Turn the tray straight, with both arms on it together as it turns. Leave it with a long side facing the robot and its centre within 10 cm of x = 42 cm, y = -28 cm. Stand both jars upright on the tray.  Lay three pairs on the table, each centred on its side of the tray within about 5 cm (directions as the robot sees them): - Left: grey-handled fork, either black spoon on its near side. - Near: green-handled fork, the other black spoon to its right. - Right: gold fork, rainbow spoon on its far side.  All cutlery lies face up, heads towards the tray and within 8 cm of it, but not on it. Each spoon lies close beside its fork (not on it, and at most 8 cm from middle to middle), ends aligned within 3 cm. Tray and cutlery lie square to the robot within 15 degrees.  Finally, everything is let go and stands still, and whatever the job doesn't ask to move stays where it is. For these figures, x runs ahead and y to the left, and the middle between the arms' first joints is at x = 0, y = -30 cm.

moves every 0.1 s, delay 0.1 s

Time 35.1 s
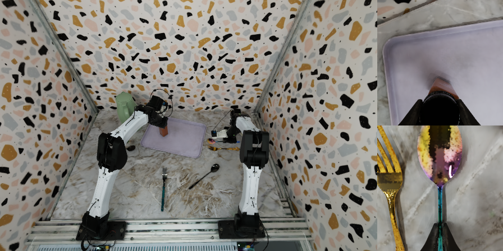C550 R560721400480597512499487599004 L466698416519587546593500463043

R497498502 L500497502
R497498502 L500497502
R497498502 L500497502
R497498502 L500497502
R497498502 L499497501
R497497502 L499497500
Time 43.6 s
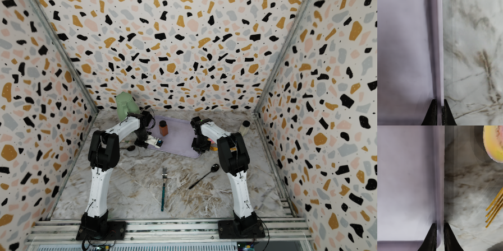C550 R521720381500600498597499475008 L439719388500600500475500403009

L500497501
L500497501
L500497500
L500497500
L500497500
L501497500
L501497499
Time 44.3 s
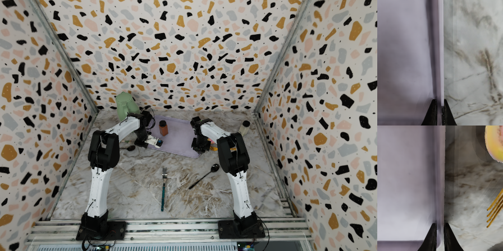C550 R521720381500600498597500475008 L439719388500600500475500403009

L501497499
L500497499
L500497499
L500497499
L501498498
L501499498
L501499498
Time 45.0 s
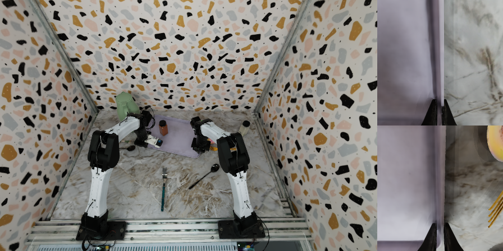C550 R521720381500600498597500475008 L438719389500600501475501403009

L501499498
L501499498
R499496501 L500490499501500499500
R497491502501499501500 L498480500503499498500
R499486500502497501500 L501479490503497498500
R502481499504494501500 L504482479502494497500
R507483495504491500500 L509490465501490497500
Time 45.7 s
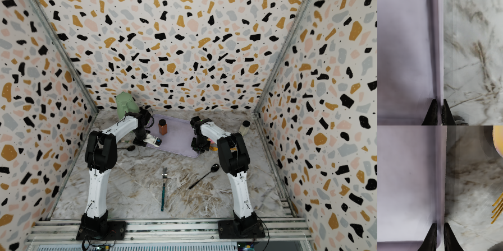C550 R519719380498600498597502477008 L437715387499600504476503403008

R512486493505489499500 L513498458501487497500
R515492493504487498500 L517506456501486497500
R514497494504485498500 L518511456500485498500
R513503497503486498500 L517517463499486498500
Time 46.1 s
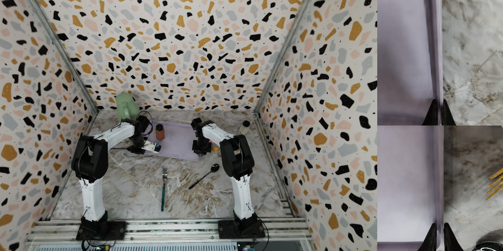C550 R521717374497600498599502488008 L438712371500600503488503401007

R512508498502488498500 L516521468498488499500
R509509500501491498500 L512521477498491499500
R506510499499493499500 L509520482497493500500
R505508500499495499500 L505515488496495500500
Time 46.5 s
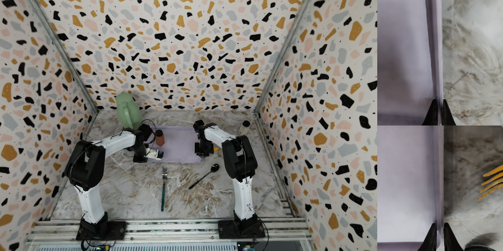C550 R524718373499600500600501497008 L442715362501600504498504400007

R504507500499496499500 L504512491496496501500
R503506499499497499500 L503510493496497501500
R503505499 L503509493496498501500
R503505499 L502509494496498501500
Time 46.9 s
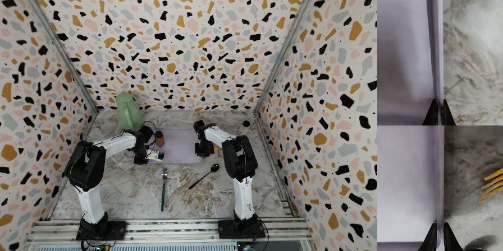C550 R524719373500600500600500499008 L443716361501600504500504400007

R503505499 L503509494496498501500
R502505499 L502509494497499501500
R502505498 L501509495497499500500
R501505498 L500508497
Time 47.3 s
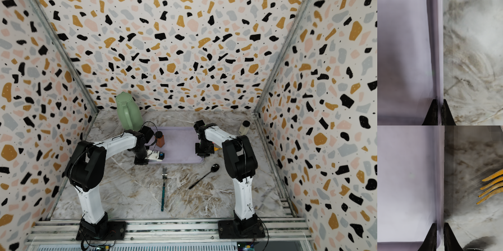C550 R525719373500600500600500500008 L443716360500600503501503400008

R501504498 L500507498
R501504498 L500506498
R500503498 L499503499
R500503498 L499502499
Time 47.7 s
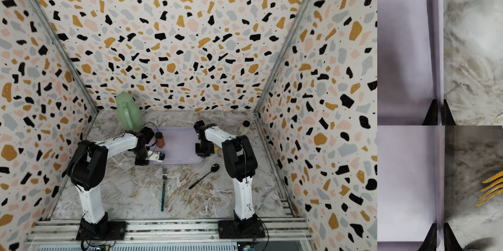C550 R525719373500600500600500501008 L444718359501600501502501400008

R500502498
R500502498
hold
hold
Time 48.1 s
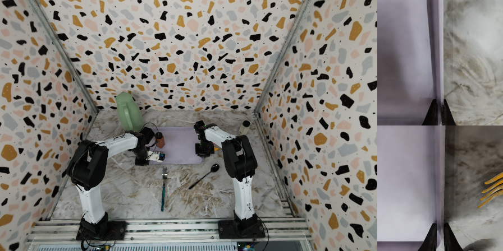C550 R525720373500600500600500502008 L444718359501600501502501400008

hold
R500500499499501500532 L499499499499500500533
R500500499499501501532 L499499499500500500533
R500483501501501501519 L500486504503500500520
R500500500500500500500 L500500500500500500500
